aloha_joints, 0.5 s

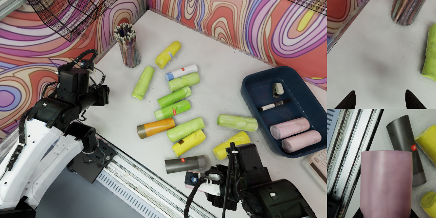R joints 46 69 49 -61 -17 -64, 113 -116 119, -11 32 -94, 93 36 1, 42. L joints 14 26 23 -45 -11 -11, 179 378 114, 60 33 -73, 49 -87 1, 60. Camera 42 -5 699, 32 22 -92, 55 -84 -1
[0.239, 0.450, 0.401, -0.787, -0.193, -0.197, 0.65, 0.807, 1.206, 0.860, -1.062, -0.296, -1.112, 0.45]

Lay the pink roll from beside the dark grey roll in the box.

[0.239, 0.450, 0.401, -0.787, -0.193, -0.197, 0.66, 0.664, 1.288, 0.929, -1.013, -0.287, -1.006, 0.00]
